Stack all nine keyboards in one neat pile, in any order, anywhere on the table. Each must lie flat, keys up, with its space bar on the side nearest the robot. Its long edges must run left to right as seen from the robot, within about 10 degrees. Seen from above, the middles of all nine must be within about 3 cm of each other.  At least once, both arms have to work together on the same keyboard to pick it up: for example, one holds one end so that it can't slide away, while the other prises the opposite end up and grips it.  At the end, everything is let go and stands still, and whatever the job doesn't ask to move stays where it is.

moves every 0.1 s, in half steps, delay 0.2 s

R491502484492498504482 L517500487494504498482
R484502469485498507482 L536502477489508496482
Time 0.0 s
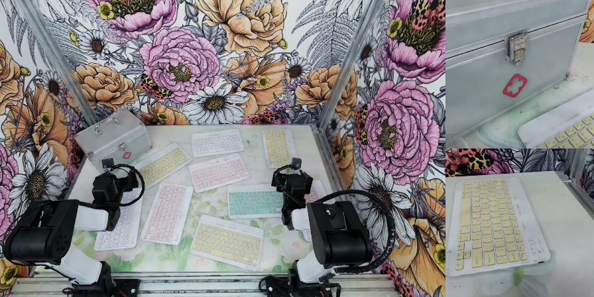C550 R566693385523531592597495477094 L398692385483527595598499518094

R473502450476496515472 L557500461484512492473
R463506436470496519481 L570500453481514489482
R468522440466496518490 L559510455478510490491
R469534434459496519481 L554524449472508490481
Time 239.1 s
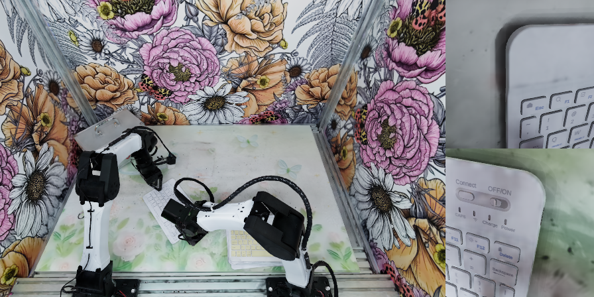C550 R467716334477595522567532433039 L430716379521594473560465428040

R503504499
R503504499
R503504499
R503504499
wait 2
R499502502 L501502496
R498502506 L502500494
R495502509 L505500491
R493502508 L508500488
R491502507 L509500486
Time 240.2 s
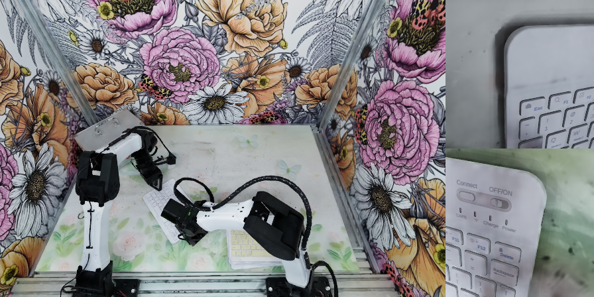C550 R466716334478595522567532433039 L430716379521594473560465428040

R490502509500500500500 L510500484
R490502509 L513502481500502500500
R492504512 L513502481
R492502512 L513504481
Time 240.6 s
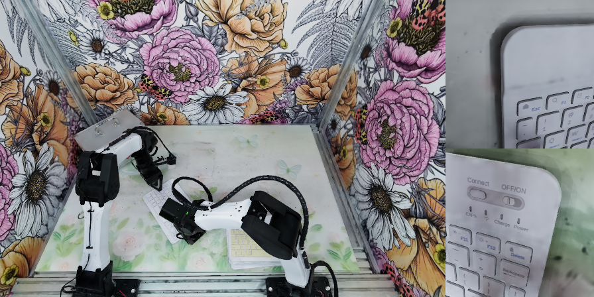C550 R465716335478595523567532433039 L430716379521594473559465427040

R492502512499502502500 L513504481
R494504511 L510504484
R497504508 L509504486
R497504508 L507502487
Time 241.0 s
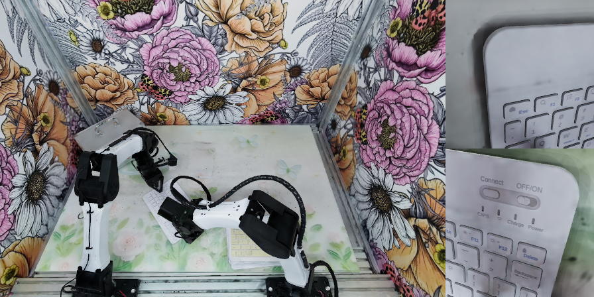C550 R464716336478595523566532432039 L431716377521594473558466426040

R497504508 L506502489
R497504508 L506504489
R497504508 L506504489
R497504508 L506504489
R497504508 L506502489
R497504508 L506502489
R497504508 L506502489
R498502506 L506504489
R498504506 L506502489
R498504506 L506504489
R495502509501500503500 L507502486496500501500
R492500512502500505500 L511502483494500500500
R488496515504502508500 L513502477490500499500
R484492520507502509500 L514500473488500498500
R482484521509502512500 L515492471488498498500
R477474524510502514500 L515486469486498497500
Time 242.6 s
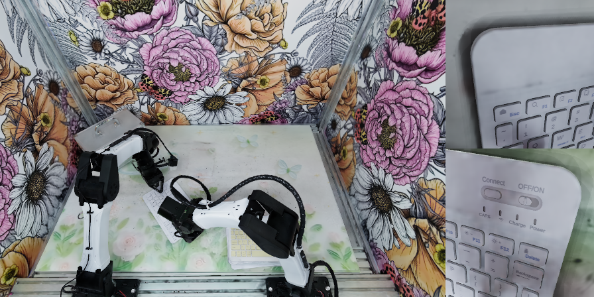C550 R464716336477595523566533432039 L432716377521594473558465426040

R470460530511502517500 L519472464485498495500
R466444535514504520500 L523460459481498493500
R471400534515502518500 L524412445475496493500
R475358534514502514500 L527366431468494495500
R473360535515500516500 L525378435470494494500
R478350532520492526500 L540386436477488492500
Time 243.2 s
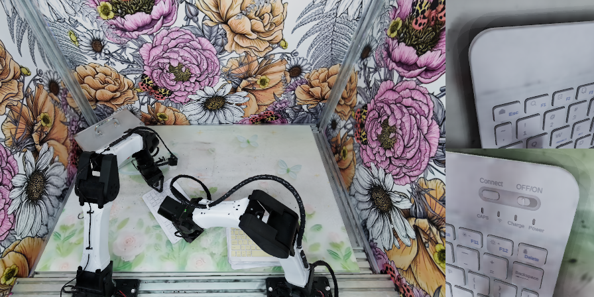C550 R465714336481596522567529431039 L432711376521593470558463428041

R491350531523484532500 L557396431480480491500
R510354525524476534500 L576396430486474491500
R523364519524470534500 L593390429491470488500
R504392518522474533500 L579404433490474486500
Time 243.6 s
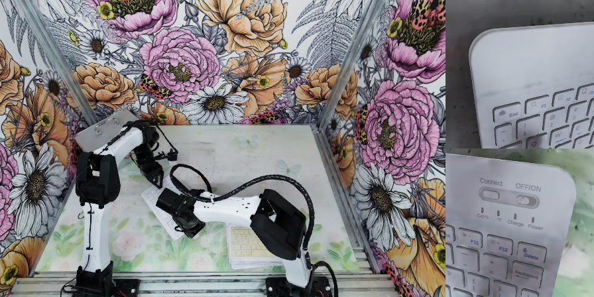C550 R469703336481596521570528434039 L435704375521593468563463432041

R498402516522474533500 L578416437491474484500
R501414515521470535500 L582430436491472484500
R518416509521466535500 L597434431493470483500
R525412507521464537500 L606430434499470480500
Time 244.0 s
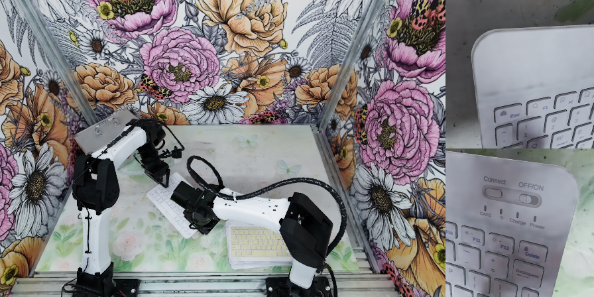C550 R480698334480596519576527442039 L443698370523593470570463439041

R497412514523470538500 L586432450501474479500
R495420513523468538500 L586436454501474479500
R500428511521464537500 L591442454501474479500
R517432506521462535500 L602444445502474477500
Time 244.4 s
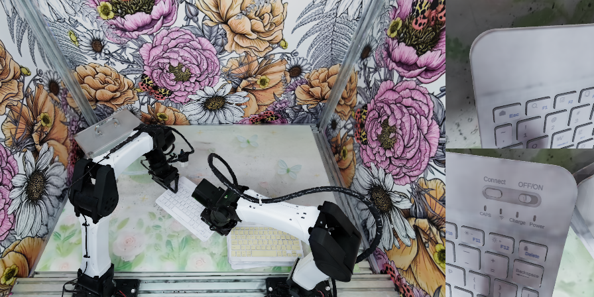C550 R492695332478596516582528450039 L451696364524593474576465446041

R501430509521466535500 L590442456502478475500
R500434506521462535500 L591440458503476473500
R506442506521460535500 L595442460505474474500
R521448501519456535500 L607444451505474474500
